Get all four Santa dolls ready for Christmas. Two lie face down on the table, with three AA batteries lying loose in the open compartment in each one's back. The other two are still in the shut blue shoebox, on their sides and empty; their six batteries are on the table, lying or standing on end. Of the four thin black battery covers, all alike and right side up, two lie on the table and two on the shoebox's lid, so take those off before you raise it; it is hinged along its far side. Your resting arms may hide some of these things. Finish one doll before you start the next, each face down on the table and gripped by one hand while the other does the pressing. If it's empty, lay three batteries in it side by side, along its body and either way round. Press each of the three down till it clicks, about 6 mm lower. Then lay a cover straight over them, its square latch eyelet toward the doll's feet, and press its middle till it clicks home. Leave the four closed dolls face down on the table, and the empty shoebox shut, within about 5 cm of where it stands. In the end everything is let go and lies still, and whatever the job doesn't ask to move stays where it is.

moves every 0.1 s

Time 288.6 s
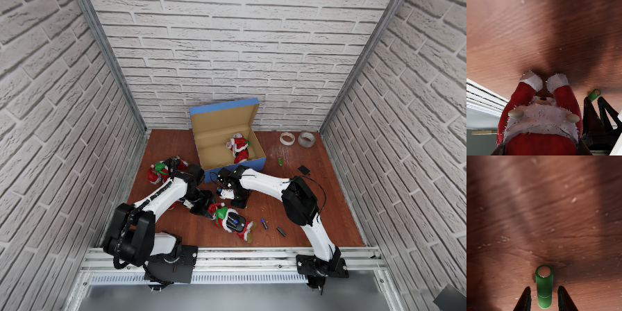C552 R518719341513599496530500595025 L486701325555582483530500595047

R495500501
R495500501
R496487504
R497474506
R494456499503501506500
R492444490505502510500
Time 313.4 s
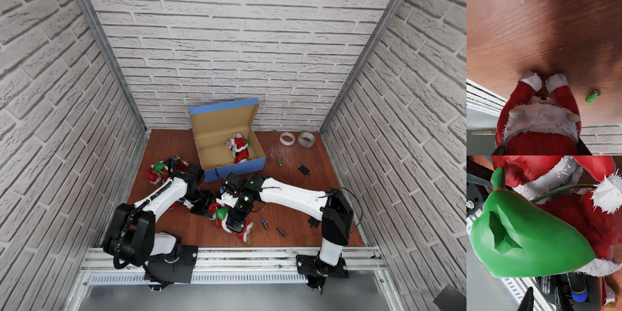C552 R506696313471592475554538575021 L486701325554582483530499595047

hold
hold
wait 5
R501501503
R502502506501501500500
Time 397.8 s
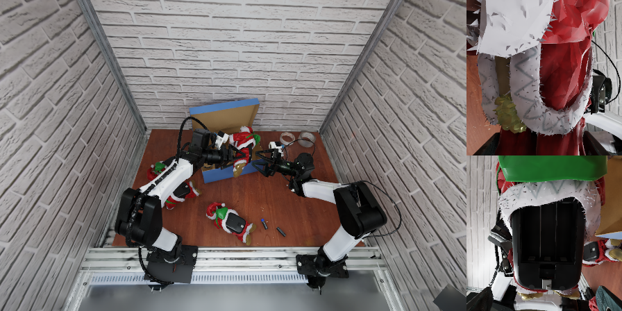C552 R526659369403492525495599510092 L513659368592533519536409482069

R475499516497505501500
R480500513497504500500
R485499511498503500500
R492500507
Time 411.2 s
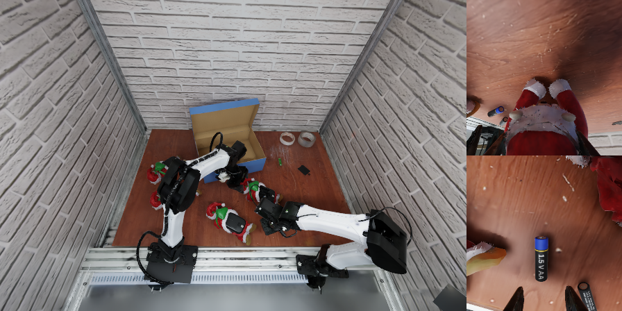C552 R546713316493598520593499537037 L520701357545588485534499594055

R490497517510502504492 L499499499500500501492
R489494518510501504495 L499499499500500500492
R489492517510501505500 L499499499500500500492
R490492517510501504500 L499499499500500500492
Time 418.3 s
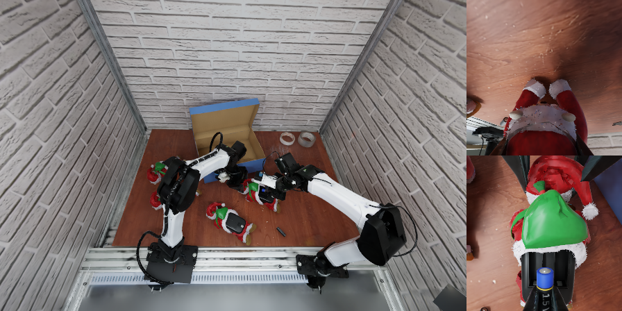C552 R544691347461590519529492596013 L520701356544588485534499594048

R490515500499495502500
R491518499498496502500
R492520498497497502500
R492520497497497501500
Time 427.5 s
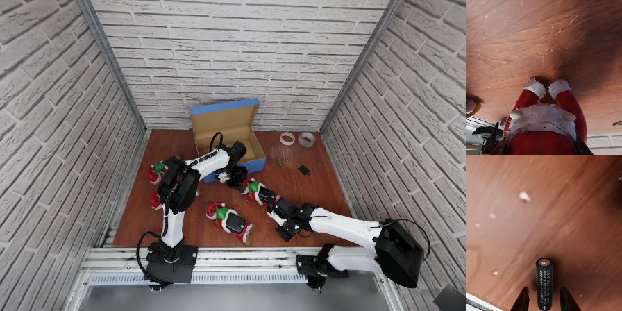C552 R563719311495600506576500565029 L520701356544588485534499594048

R495506507502501502500
R496502506
R498499505502501502495
R499499503501501501495
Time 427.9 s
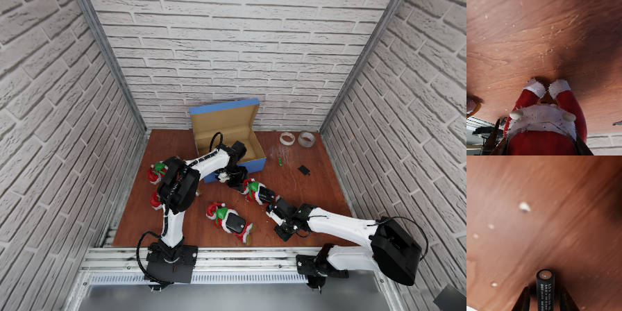C552 R562720312494600507576500565026 L520701356544588485534499594048

R500499502501500501492
R500499502501500501492
R500499502501500501492
R500499502500501500492
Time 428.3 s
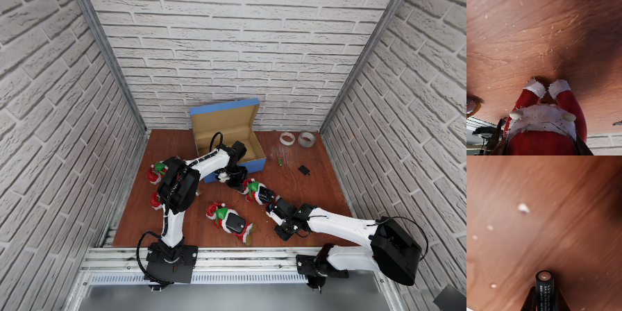C552 R562721312494600508576500565015 L520701356544588485534499594048

R500499502500500500493
R500499501500500500494
R500499501500500500495
R500499501500500500495
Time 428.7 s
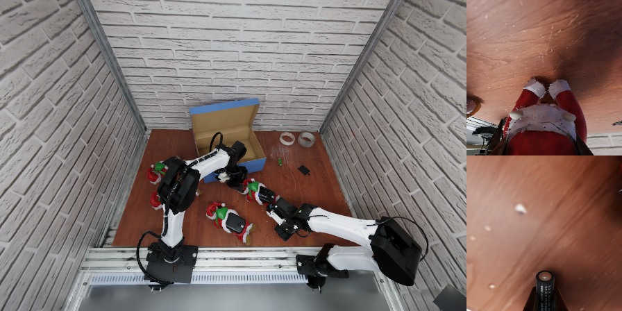C552 R562721312494600508577500564013 L520701356544588485534499594048

R499490500500500500506
R499480500
R499476501
R498476501
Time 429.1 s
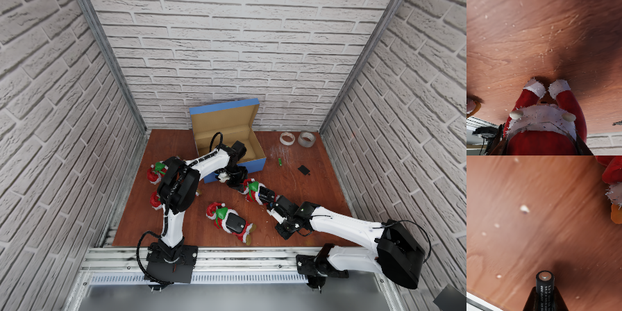C552 R562716313493599508577500564013 L520701356544588485534499594048

R501485499
R502492497
R501496498
R499496500
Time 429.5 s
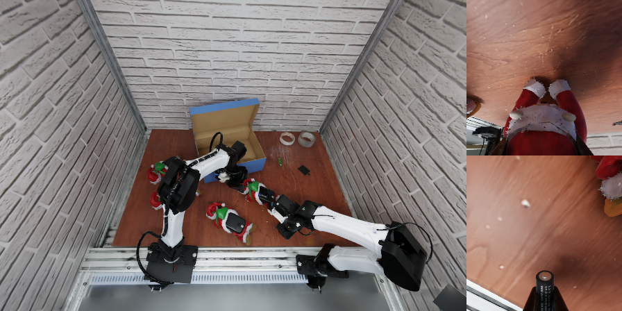C552 R563714312494600507577500564013 L520701356544588485534499594048

R498495501
R498495502
R498496502
R498497501
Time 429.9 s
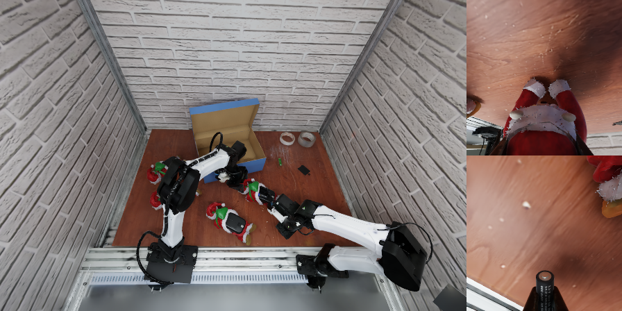C552 R562714312494600507577500564013 L520701356544588485534499594048

hold
hold
hold
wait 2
R495491512502495501500
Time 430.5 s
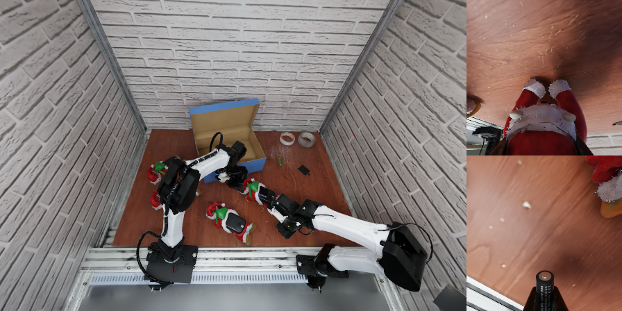C552 R562713312494600508576500564014 L520701356544588485534499594048

R491483524503490502500
R484471540505483503500
R482468548505478503500
R481467549505473502500
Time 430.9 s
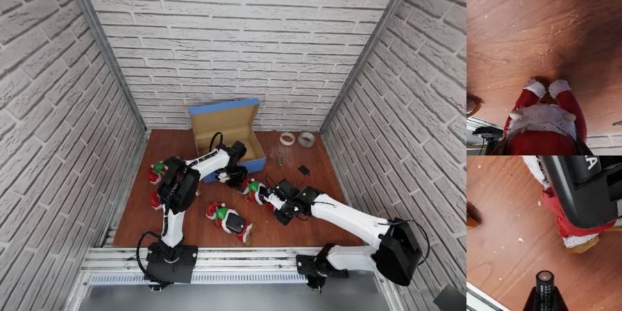C552 R557702327489598515568497573014 L520701356544588485534499594048

R480467549504471502500
R481474541503472502500
R482481534501474502500
R483487527500477501500
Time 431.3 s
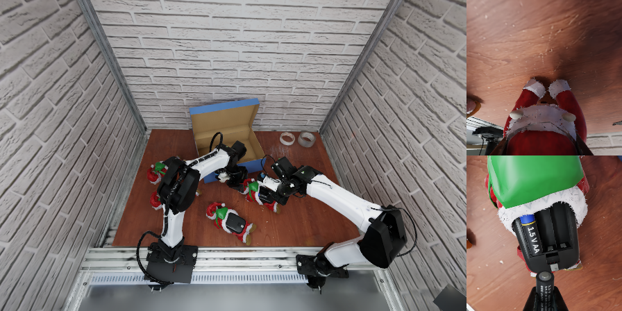C552 R551691343483597519550492586014 L520701356544588485534499594048

R482493524499480501500
R481499522499483502500
R483503518499486502500
R486511511498489502500
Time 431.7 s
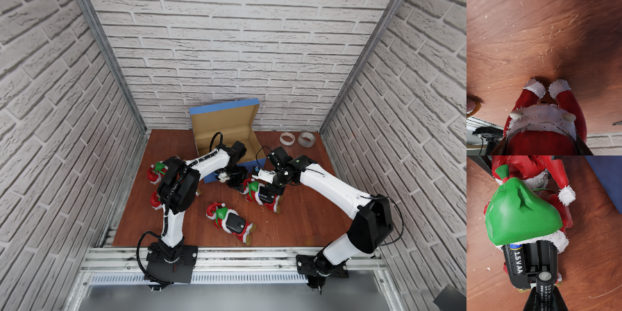C552 R547689351481596518537490592014 L520701356544588485534499594048

R487514506498492502500
R488516503498494502500
R487515504499496503500
R488515503499497503500
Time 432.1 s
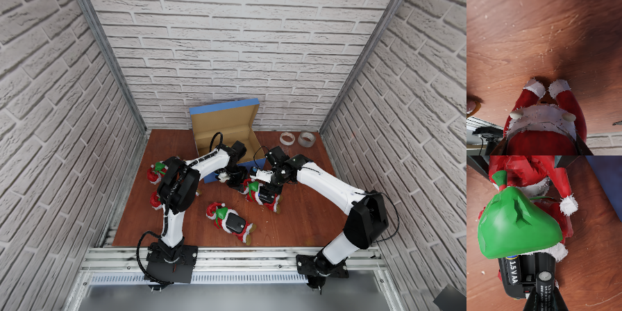C552 R545691352480597517534490594014 L520701356544588485534499594048

R490516502498498503500
R491519501497498502500
R491521499497498502500
R492520497496498502500
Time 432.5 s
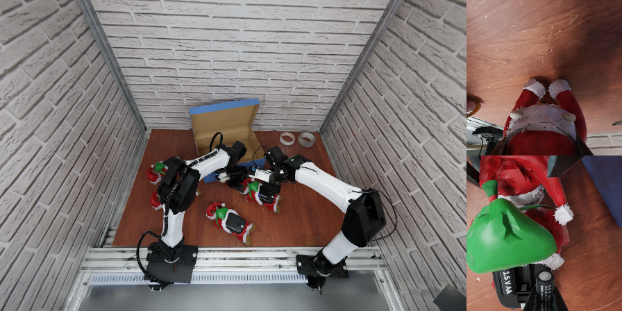C552 R544693354480596518534489594014 L520701356544588485534499594048

R494517496496498502500
R494514496497498502500
R494513495497498502500
R495513495496498501500
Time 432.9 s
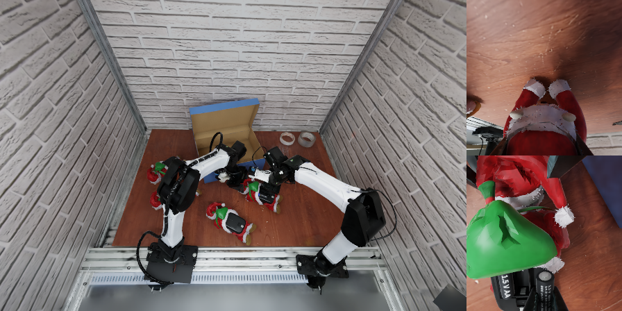C552 R544694354479596518534489594014 L520701356544588485534499594048

R495513495496498501500
R495511495497498501500
R496508496
R497503498
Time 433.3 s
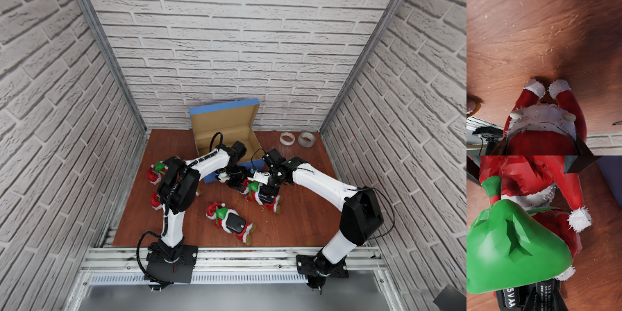C552 R543697353479596515532492594014 L520701356544588485534499594048

hold
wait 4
R499501500
hold
hold
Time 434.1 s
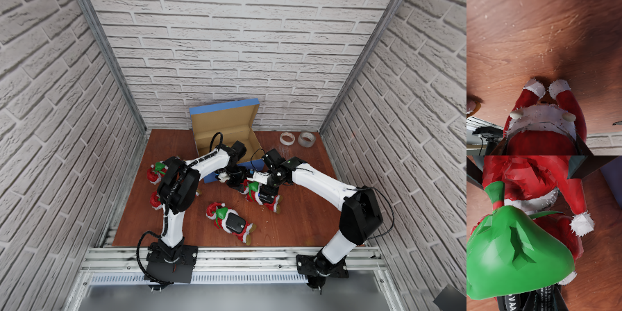C552 R542697353478596515532493595014 L520701356544588485534499594048

R500500501500500500514
R500499501500501500508
hold
hold
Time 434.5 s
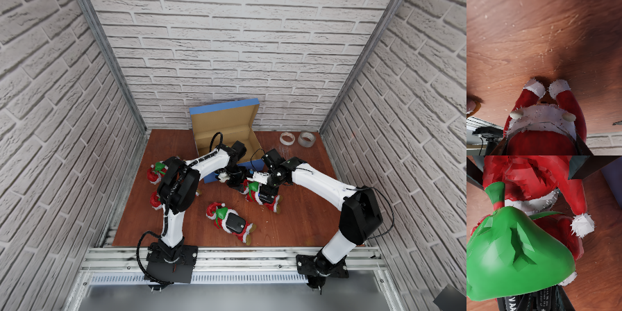C552 R542697353478596515532493595022 L520701356544588485534499594048

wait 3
R508486501500502500500
R516473501500504500500
R524472514500512501500
R530476524500519501500
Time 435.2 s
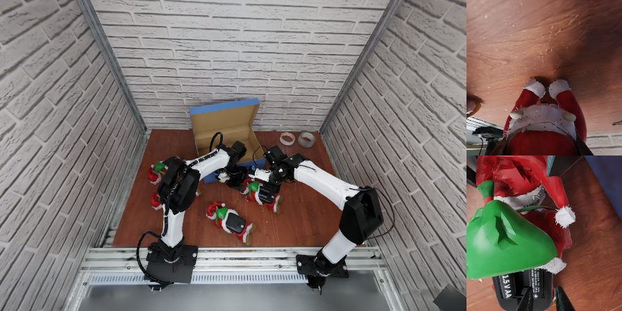C552 R545693355479596516537493593022 L520701356544588485534499594048

R524483519500516501500
R521493522499518501508
R521501527498521501508
R517504523498517500505
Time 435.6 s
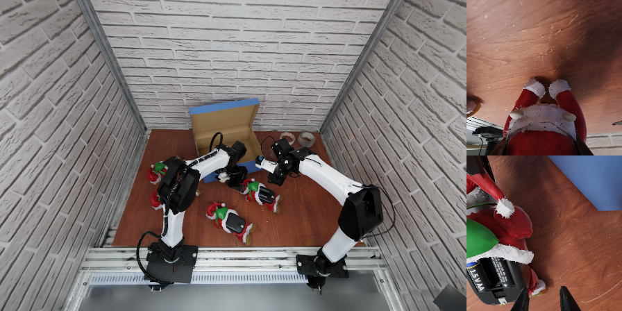C552 R551691363480596518553495585029 L520701356544588485534499594048

R521505529499520500500
R521504533500522500500
R517501529501518500500
R520503532501521500500
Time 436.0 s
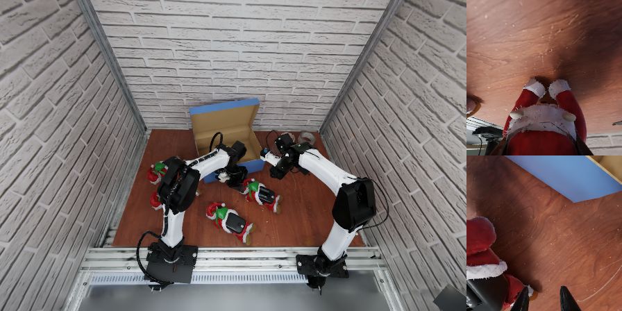C552 R556693371483597520568497574029 L520701356544588485534499594048

R521504534501523500500
R517502529502519500500
R520504532501521500500
R522504534501523500500
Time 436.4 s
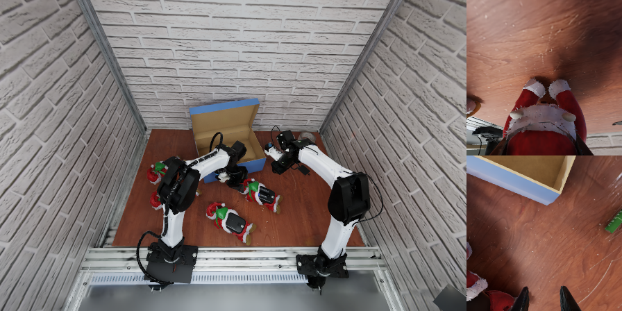C552 R560695380486596522580498560029 L520701356544588485534499594048

R519502530501519500500
R522505530500521500500
R524506532500523500500
R519503527500519500500
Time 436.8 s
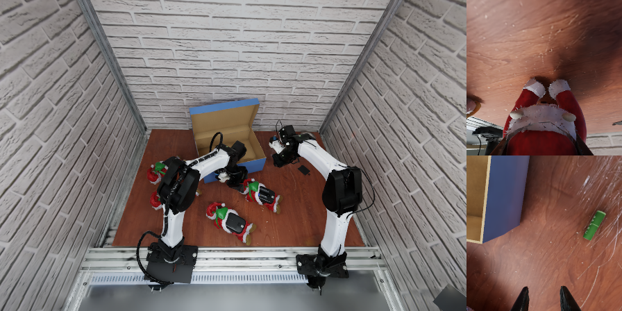C552 R564697391488596525590500543029 L520701356544588485534499594048

R523506528500521499500
R525507529499523499500
R521505525499519499500
R524509526499520499500
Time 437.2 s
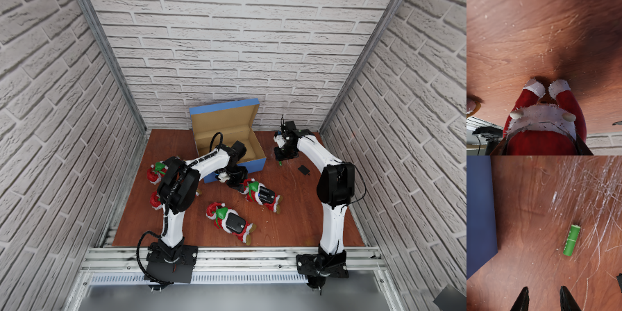C552 R568700400492596527597501526029 L520701356544588485534499594048

R524511522498520499500
R521509522499518499500
R519513517499516498500
R517515511498513498500
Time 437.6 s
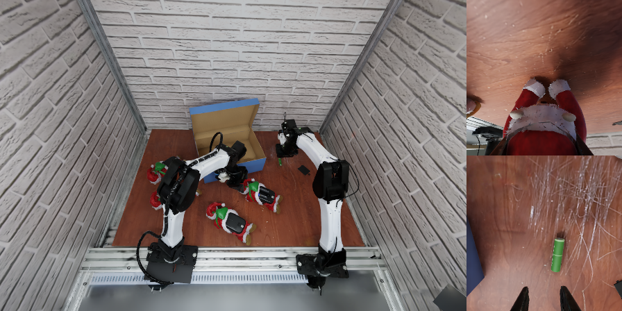C552 R572703406495596526599502511029 L520701356544588485534499594048

R515514509499511498500
R514513509499509498500
R514510508500508498500
R512507508501506498500
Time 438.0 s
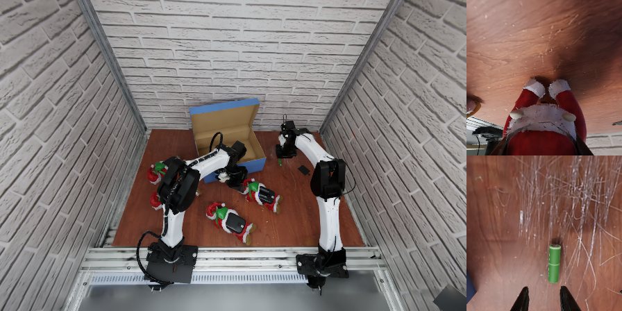C552 R573708408497597524600502504029 L520701356544588485534499594048

R511507505501504497500
R509507505502503497500
R509510504502503497500
R509512503501503497500
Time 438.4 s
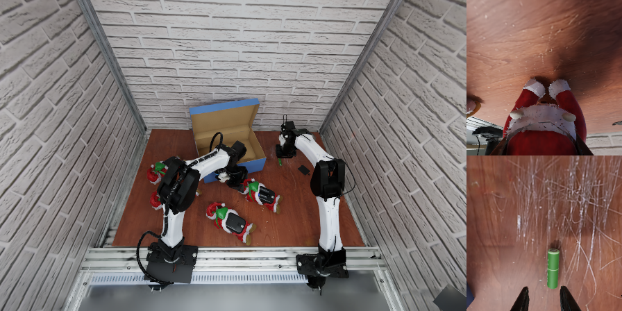C552 R573709409497597526600502503029 L520701356544588485534499594048

R509510501500502497500
R509506502500502497500
R509506501500502497500
R509506500500502497500
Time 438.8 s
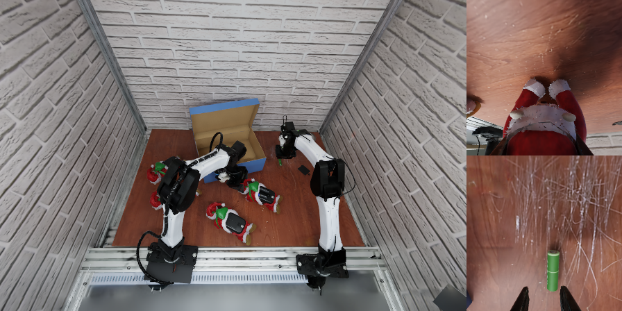C552 R573710409497596526600502503029 L520701356544588485534499594048

R509506500500502497500
R508505500
R507503500
R504502500
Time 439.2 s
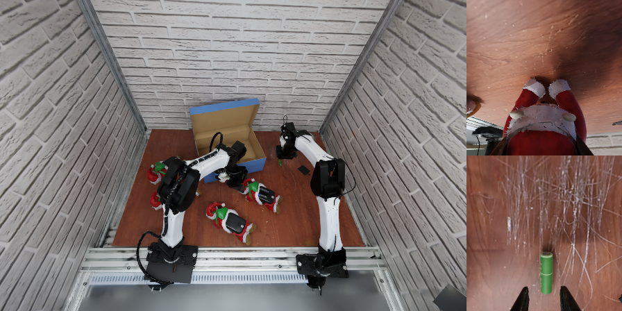C552 R575711409500596526600500501029 L520701356544588485534499594048

R502502500
hold
hold
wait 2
R499507500
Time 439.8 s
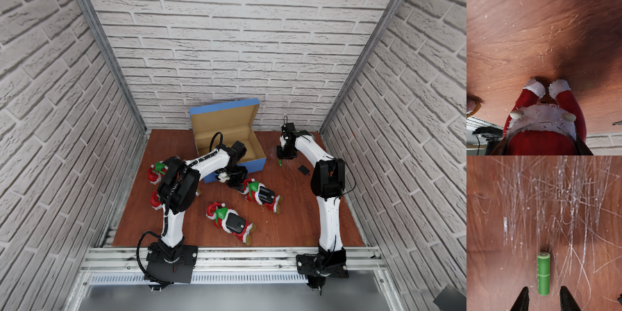C552 R576711409500596526600499501029 L520701356544588485534499594048

R499513500
R499519500
R499522500
R499518502
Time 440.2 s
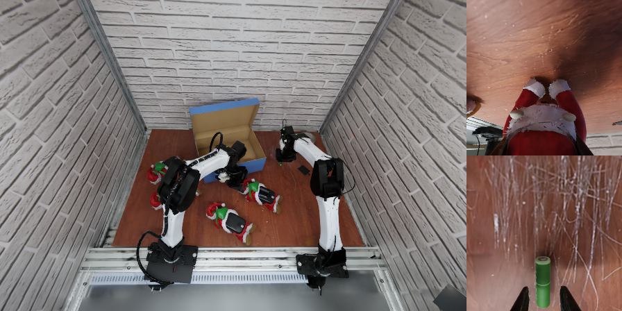C552 R576717408501597525600499501029 L520701356544588485534499594048

R499514503
R498506505
R498502504
R499500503501500501495
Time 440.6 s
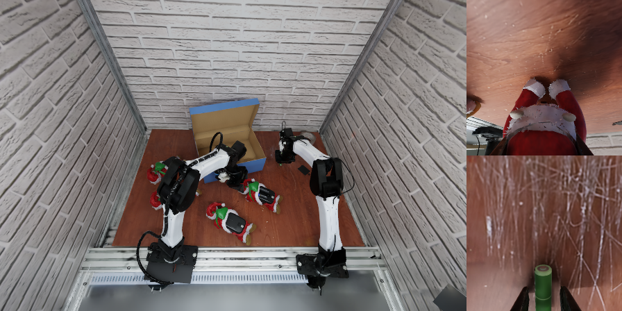C552 R576720409501597525600499501028 L520701356544588485534499594048

R499499502501500501495
R499499501500500501492
R499499501500500501492
R499499501500500501492
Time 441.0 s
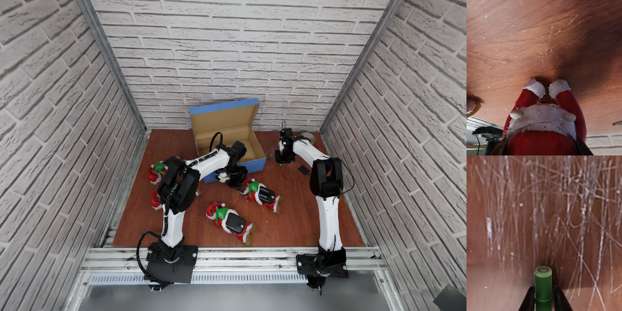C552 R576720409501597526600499501018 L520701356544588485534499594048

R499499501500500501492
R499498501500500501493
R499498501500500501494
R499498501500500501495
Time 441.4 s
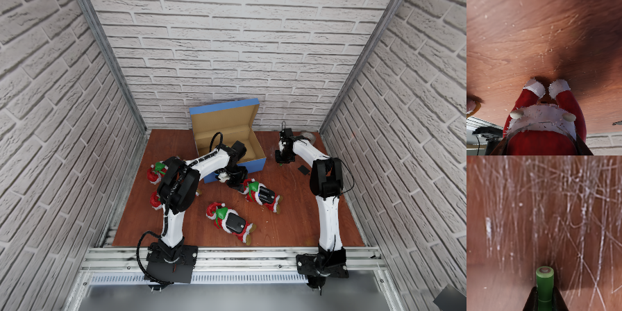C552 R576720409500597525600499501014 L520701356544588485534499594048

R499498501500500500495
R500489501500500500506
R500480500
R500476500
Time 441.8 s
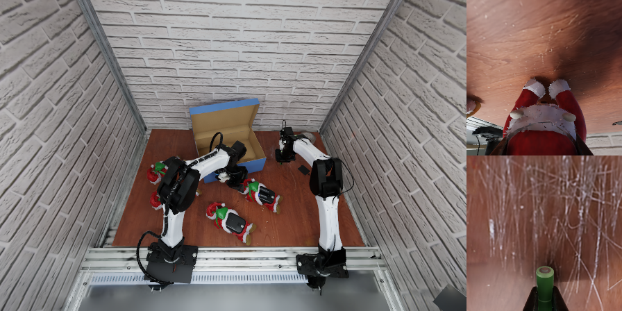C552 R576718410500597525600499500014 L520701356544588485534499594048

R500477499
R500483498
R500487497
R500489498
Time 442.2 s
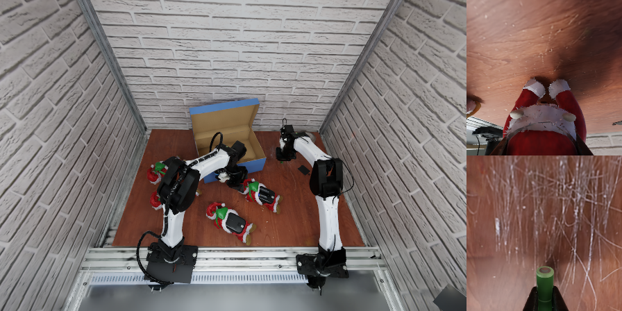C552 R576716409501597524600499500014 L520701356544588485534499594048

R500490499
R499490500
R499489501
R499489501
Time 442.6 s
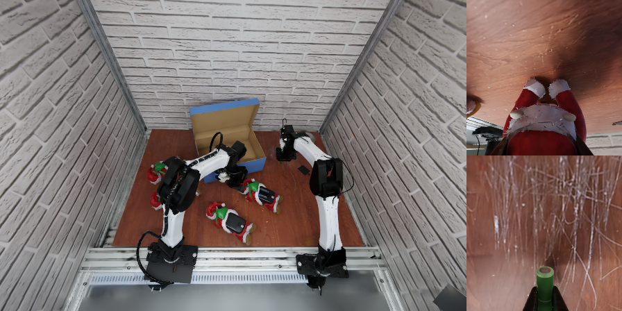C552 R576716409501597523600499500014 L520701356544588485534499594048

R499490501
R499490502
R499490502
R499491502
